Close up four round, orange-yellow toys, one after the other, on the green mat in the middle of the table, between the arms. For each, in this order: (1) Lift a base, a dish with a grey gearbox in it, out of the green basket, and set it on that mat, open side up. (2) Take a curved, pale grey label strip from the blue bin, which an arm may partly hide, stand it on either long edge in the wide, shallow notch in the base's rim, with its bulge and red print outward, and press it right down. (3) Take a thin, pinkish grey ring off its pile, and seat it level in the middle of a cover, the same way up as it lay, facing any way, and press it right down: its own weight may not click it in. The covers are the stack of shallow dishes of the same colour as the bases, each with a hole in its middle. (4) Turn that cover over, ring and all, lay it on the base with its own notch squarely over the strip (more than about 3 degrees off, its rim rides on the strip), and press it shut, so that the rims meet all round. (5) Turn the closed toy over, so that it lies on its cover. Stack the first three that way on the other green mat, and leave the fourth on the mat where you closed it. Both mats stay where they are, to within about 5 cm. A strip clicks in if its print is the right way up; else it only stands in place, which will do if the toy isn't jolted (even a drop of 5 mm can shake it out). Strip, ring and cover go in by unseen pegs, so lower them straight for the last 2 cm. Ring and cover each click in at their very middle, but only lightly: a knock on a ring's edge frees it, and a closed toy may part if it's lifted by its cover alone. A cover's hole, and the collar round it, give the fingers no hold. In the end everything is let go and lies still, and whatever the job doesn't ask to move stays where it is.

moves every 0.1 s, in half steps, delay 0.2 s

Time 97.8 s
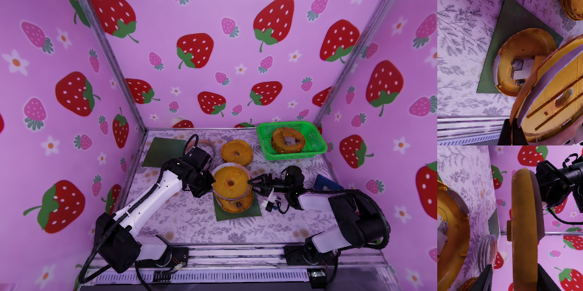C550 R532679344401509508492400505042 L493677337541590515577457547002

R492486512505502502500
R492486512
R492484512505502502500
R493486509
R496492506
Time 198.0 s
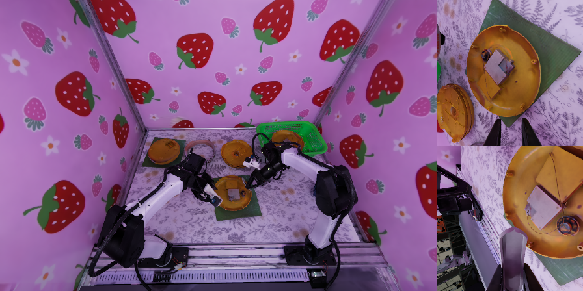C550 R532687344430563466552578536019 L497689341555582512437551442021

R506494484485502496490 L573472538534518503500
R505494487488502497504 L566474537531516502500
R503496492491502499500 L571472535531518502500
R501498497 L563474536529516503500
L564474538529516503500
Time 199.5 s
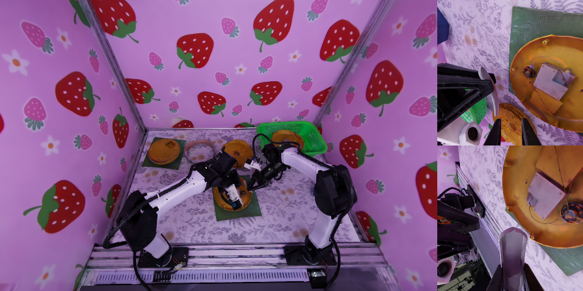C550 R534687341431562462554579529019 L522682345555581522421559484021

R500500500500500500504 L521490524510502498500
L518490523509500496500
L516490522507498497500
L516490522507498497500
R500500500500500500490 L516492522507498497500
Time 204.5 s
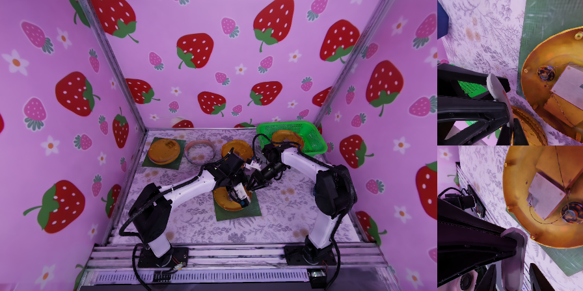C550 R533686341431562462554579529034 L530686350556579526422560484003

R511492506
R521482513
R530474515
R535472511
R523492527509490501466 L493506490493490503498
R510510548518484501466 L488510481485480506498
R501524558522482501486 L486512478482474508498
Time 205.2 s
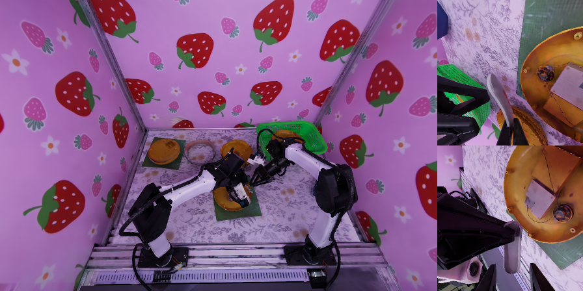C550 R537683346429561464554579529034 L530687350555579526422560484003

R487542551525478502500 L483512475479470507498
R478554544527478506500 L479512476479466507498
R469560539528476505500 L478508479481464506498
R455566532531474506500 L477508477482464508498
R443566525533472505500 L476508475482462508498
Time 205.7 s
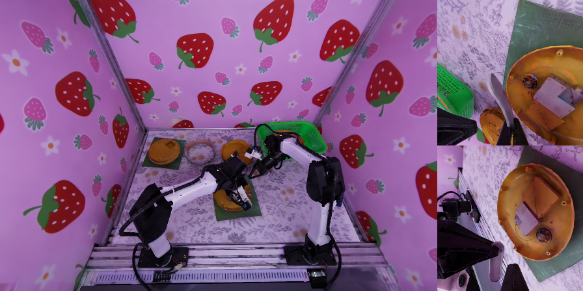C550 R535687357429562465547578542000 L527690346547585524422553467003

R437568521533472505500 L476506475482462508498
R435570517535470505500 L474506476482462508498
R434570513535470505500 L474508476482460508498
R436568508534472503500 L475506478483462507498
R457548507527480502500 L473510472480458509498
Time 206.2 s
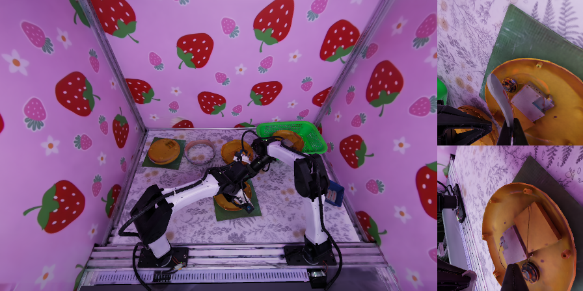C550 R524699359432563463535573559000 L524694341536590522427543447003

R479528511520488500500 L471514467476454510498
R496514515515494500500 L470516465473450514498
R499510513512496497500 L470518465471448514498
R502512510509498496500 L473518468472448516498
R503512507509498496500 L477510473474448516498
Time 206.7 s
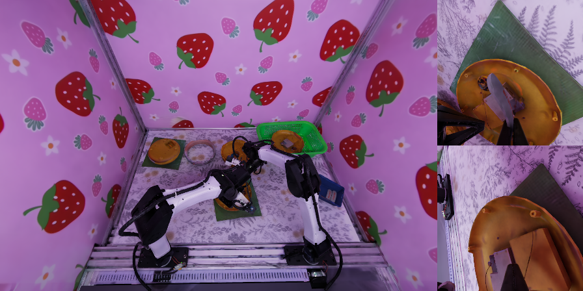C550 R516705359434565462526568569000 L518697335524595517439529426003

R502512506506498498500 L488500481482460510498
R503510503 L488498483485464511498
R502506499 L491496484485466511498
R502504499 L493498483486466513498
L494496487491474508498
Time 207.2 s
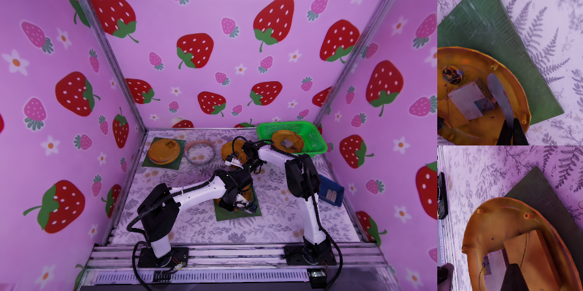C550 R517706360435567464526564572000 L514701330512599508458512410003

L492496486491474510498
L492496486490472511498
L492496486488470514498
L493496490492476512498
L496494491494482507498
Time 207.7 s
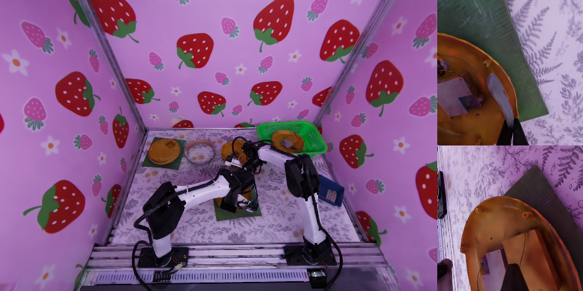C550 R517707360435567464526564572000 L513702328504600503472504404003

L498490494497490503498
L501490497499494503498
L504490498
L504490500
L503492501
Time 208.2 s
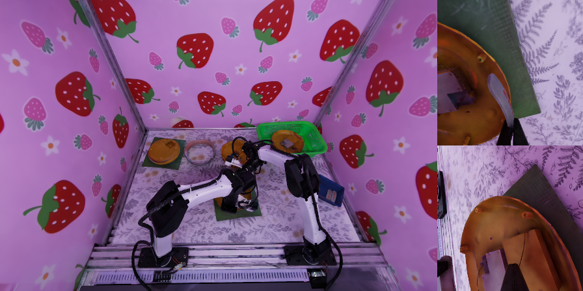C550 R517707360435567464526564572000 L512703326500600500480500402003

L500496500
hold
hold
hold
hold
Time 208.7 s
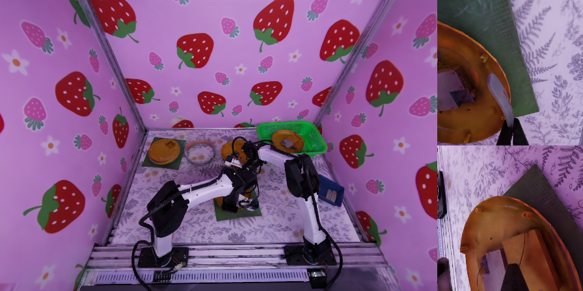C550 R517707360435567464526564572000 L512701326500600500481500402003

hold
R499510498 L500508500500500496498
R499520498 L500516500
R499526498 L500522500499498494498
R499530498 L497526499
R499524498 L499526498
R499516498 L502524499
R499510498 L502524499
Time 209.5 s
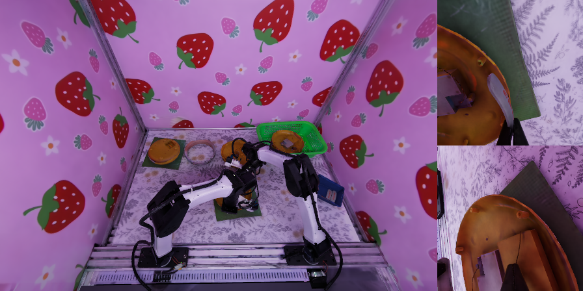C550 R517709360436567463527565572000 L512704326500600500481500402003

R499508498 L501526497
R499508498 L498524496
R501508497 L498526496
R501508497 L498526496
R502506499 L498528496
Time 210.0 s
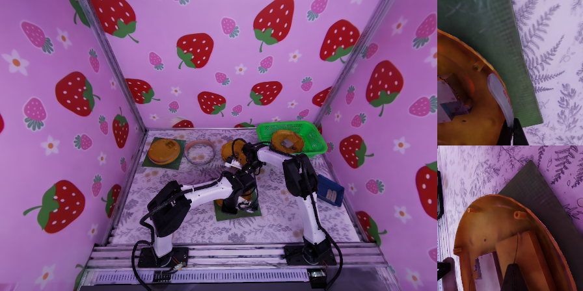C550 R517710360435566463526565571000 L513707326501600501481501402003

R504506500 L498524496
R504506500502500495500 L499518494
R504506500502500495500 L499518494
R504506500 L499518494
R503506501 L499516494
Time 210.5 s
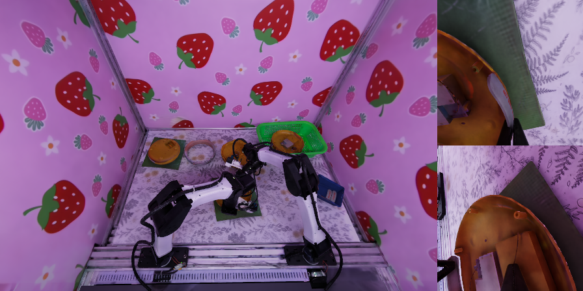C550 R517710360433565463525566571000 L512708327501600501481501402003

R503506501 L500512496
R503504501 L499512494
R503504501 L499510494
R503504501 L499510494
R503504501 L499510494
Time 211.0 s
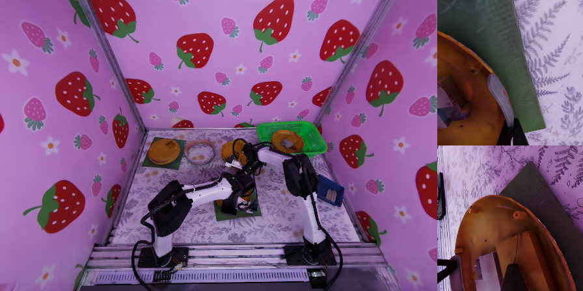C550 R517710360433565463526566571000 L512709327502600501481501402003

R503504501 L499508494
R503504501 L499508494
R503504501 L499510494
R503504501 L499510494
R503504501 L499508494
R503504501 L499508494
R503504501 L498504496
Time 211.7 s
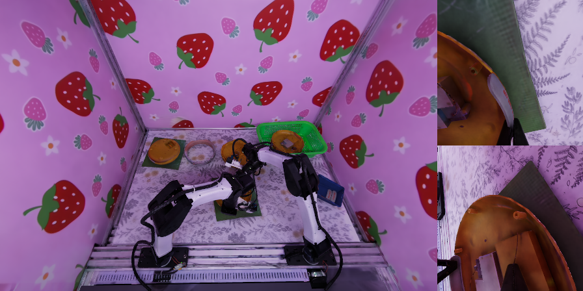C550 R517710360434565463526566571000 L512709327502600501481501402003

R503504501 L499500498
R503504501 L499500498497500499519
R503504501 L499500498497500499519
R503504501 L499500498498500501514
R503504501 L496498500
R503504501 L494496502
R503504501 L494494502
R503480501 L496474502
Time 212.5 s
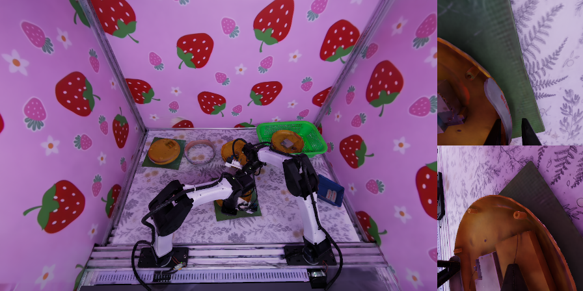C550 R517710360434565464526566571000 L513710326502600499481500402021

R503458501 L497454503
R511440500504498498526 L495440509502494499500
R517424499505498502526 L493432514503490497500
R532420499512492508518 L478438525501476497500
R542426502519488514500 L468442531500464496500
R552420499521484519500 L462446538499454494500
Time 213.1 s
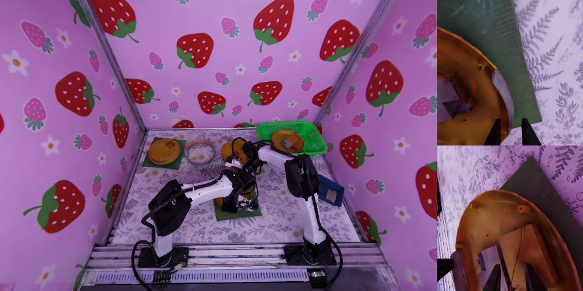C550 R519708360439571465529561573025 L513705327501600498484498401021

R557416495523482523500 L463450540501450491500
R557416491524480525500 L466450538501448491500
R558418488524478526500 L468452538501446491500
R554418483524476525500 L470452537500446489500
R549418481524476525500 L470454537502446488500
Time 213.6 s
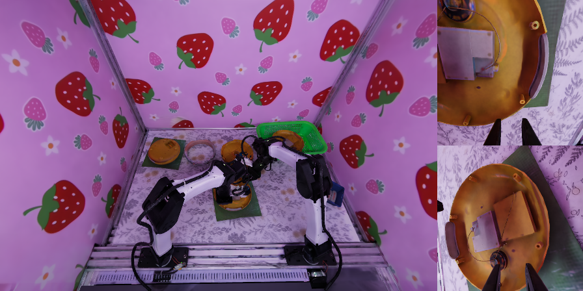C550 R532702362442576471522549584025 L505701335502600496513496401021

R532420478523474523500 L471456539502446488500
R521424473523474523500 L473456538502446490500
R504430470521474519500 L474456540502446490500
R497436468521474517500 L474458540502446490500
R487438469521474517500 L472460540502446490500
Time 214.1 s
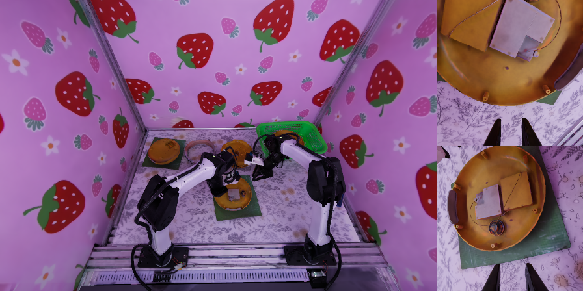C550 R543696361445580476509535593025 L498698342507600495546493411021

R479442467520474515500 L472464540502446490500
R470446465517472514500 L473466542504446489500
R466448467517472514500 L473468544505446491500
R464450468517474514500 L473468549505446491500
R465450469517474514500 L472470551507446491500
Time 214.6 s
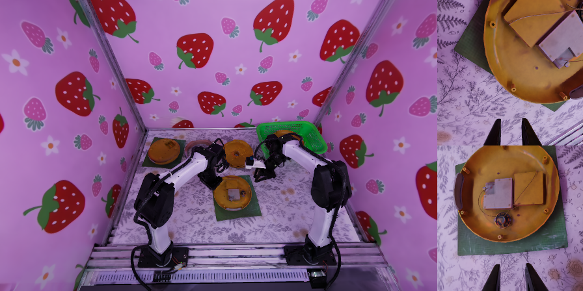C550 R544693358450584478494521597025 L491696349511599496573490432021

R463450470519474514500 L471476554507446491500
R460452474520474515500 L468482553505446491500
R460454474520474515500 L469484559507446491500
R460456474520474515500 L469486564508446492500
R459456476520474515500 L468492566508446492500
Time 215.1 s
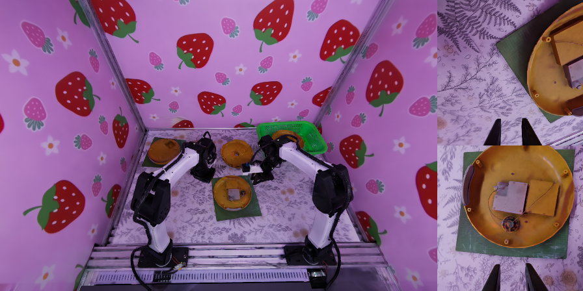C550 R540692354458588481478511597025 L484694357515599501591487461021

R459456476519472514500 L468496566508446492500
R459458476519472514500 L466496567508446492500
R458458474519472514500 L465496570509446492500
R458456474518472516500 L465496571509446492500
R460456474518472516500 L465496571509446490500
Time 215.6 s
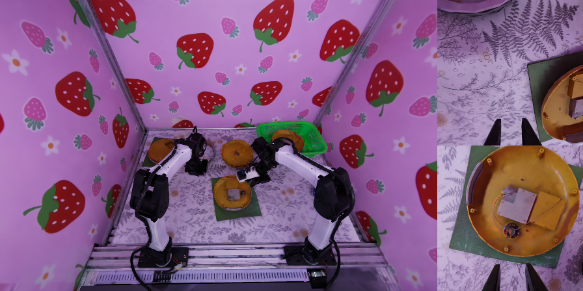C550 R536691351464592486462499592025 L477695367517598507598484494021

R460458474517472514500 L465496571509444490500
R460460474517472514500 L465496571509444490500
R460460474517472514500 L465496570509446490500
R460460474517472514500 L465496571509446490500
R460458474517470514500 L465496571508446488500
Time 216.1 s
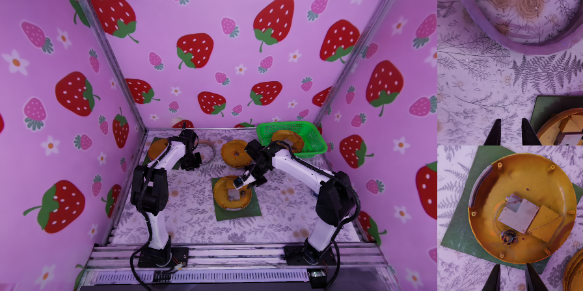C550 R532690348469595492447489584025 L469698377518597514594479527021

R460458474517470514500 L465498571508446488500
R462458473516470513500 L465498570505446487500
R462460473516470513500 L464498568505446487500
R462460473514470513500 L466498567505446487500
R465460474513472514500 L467498560505450487500
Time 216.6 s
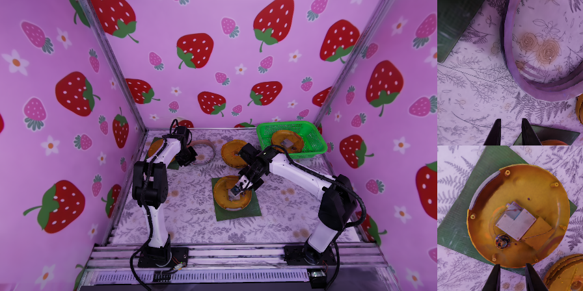C550 R527689345473596500433481572025 L462700388519596520578473557021

R470462476508478514500 L476496550506460489500
R469462474510476513500 L485492535506474493500
R467460473513474514500 L491488525506486498500
R465460469513472514500 L496486521506494499500
R466460471511474515500 L495488519507496501500
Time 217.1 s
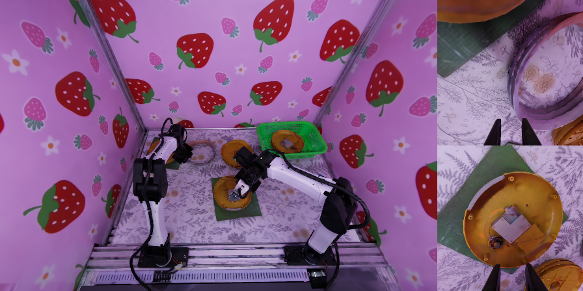C550 R524688343475597507423476559025 L458702394520595524559469574021

R470460476508478514500 L494490516505498502500
R470462476506478515500 L494490516505498502500
R469462474506478515500 L495492513
R468462472506478515500 L495494509
R474462474504482514500 L495498504
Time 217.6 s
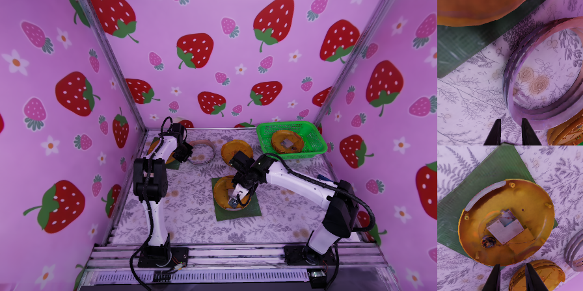C550 R521686341476596514416472547025 L458701396520595526558468575021

R478466479500486515500 L495498504
R483468481496490515500 L496500502
R483468481495492518500
R482468479492492517500
R482468479492492517500
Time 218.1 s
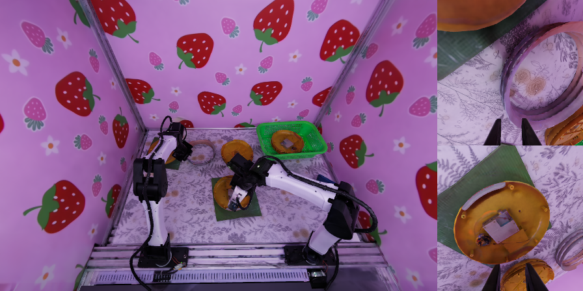C550 R520686340477596518413471540025 L458700397520594527558467575021

R482472479492492517500
R483478481491494515500
R486486487491494510500
R489494490492496508500
R494496496495498504500
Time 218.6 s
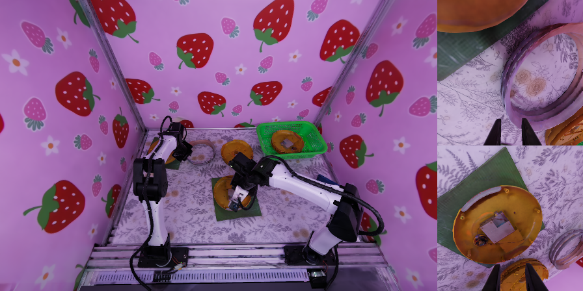C550 R518682339471594517414467538025 L457700397519594527558467575021

hold
hold
hold
hold
R501504502
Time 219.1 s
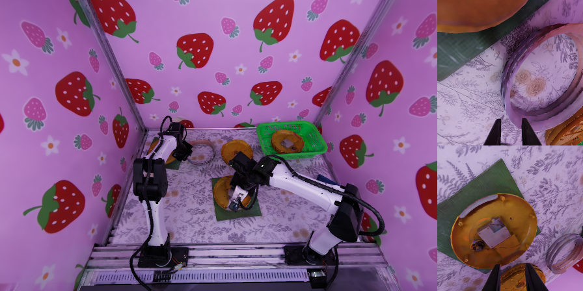C550 R517681337468594513414465537025 L457700397519594527558467575021

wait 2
R501504502
R501504502
R501504502
L507514501500494500500
R501504502 L510526502502490499500
L513532501499488498500
L513532501499490498500
L515524504502494499500
L515520504
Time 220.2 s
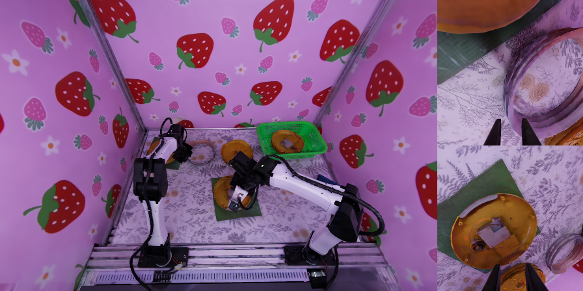C550 R517681337468594513414465537025 L457704397518594528554467577021

L514520503
L512522503
L513522501
L512520497
L513516494
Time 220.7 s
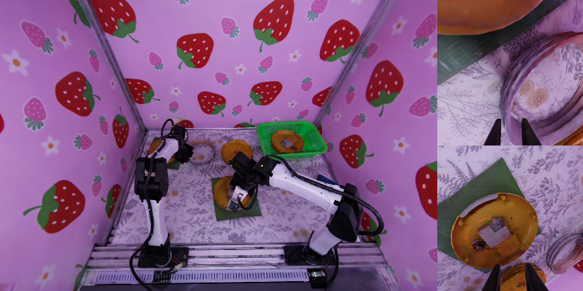C550 R517682338469594514414466538025 L458706399518594530552465578021

L513512494497500499500
L513512494
L513510494
L513510494
L512508493
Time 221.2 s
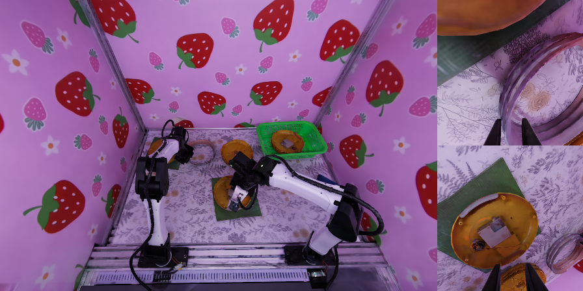C550 R517682338469594514414466538025 L458708399518594530551465578021

L512508493
L510508493
L505506496
hold
hold
hold
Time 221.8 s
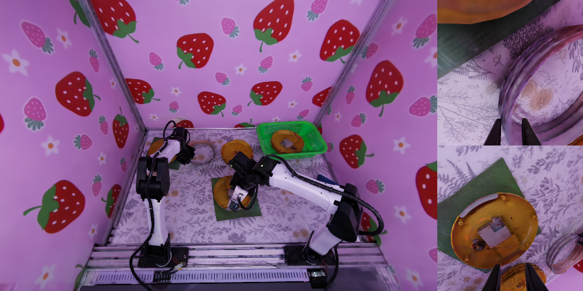C550 R517682338469594514414466538025 L460709399518594529552466578021

hold
L500500500500498500485
L500500500500498500485
L500500500500500500493
hold
hold
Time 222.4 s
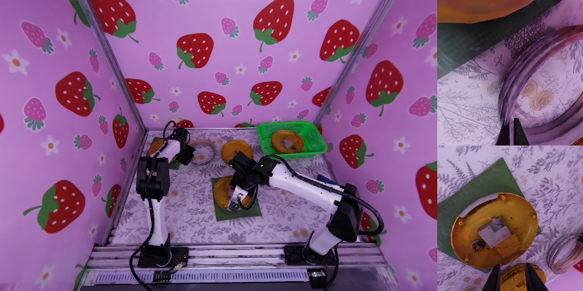C550 R517682338469594514414466538025 L460709398518594529551466579004

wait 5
L500472500
L500444500
L503426492501506502500
L507414486503514501500
L515424465501528502500
L522426451501542502500
L531426445504552500500
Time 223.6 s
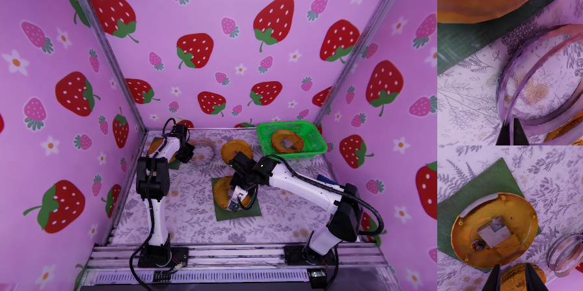C550 R517682338469594514414466538025 L460705397518595526554469578004

L535430444506556499500
L534440442506560499500
L532452438504560498500
L530460439502562499500
L529462440501562497500
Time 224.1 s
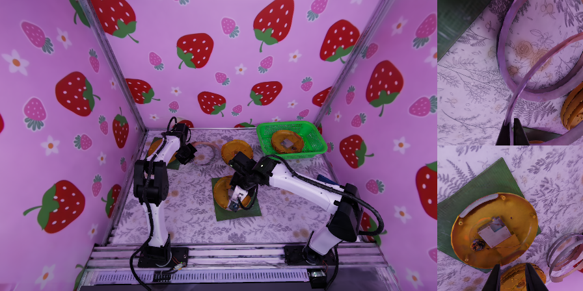C550 R517682338469594514414466537025 L464698389522596519574471560004

L529460440503562497500
L529460440504562494500
L527460441506562493500
L527458442508562492500
L527460442507562491500
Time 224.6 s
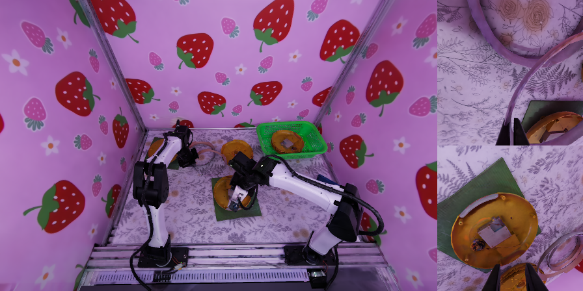C550 R517682338469594514414466537025 L468697380527596508591472532004

L528460444507562491500
L526462445507562491500
L526464445505562491500
L526464445504562489500
L527464447502562490500
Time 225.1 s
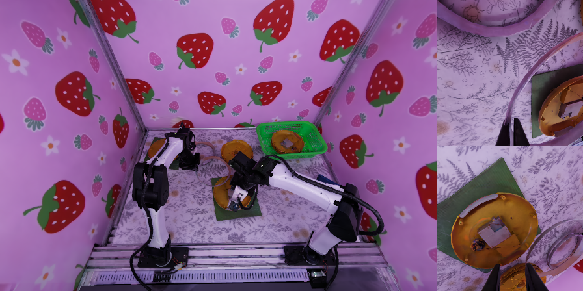C550 R517682338469594514414466537025 L472696372530595499595470498004

L521464458505546491500
L519464463503542492500
L519464468503538492500
L517464469503538492500
L517464478503528492500
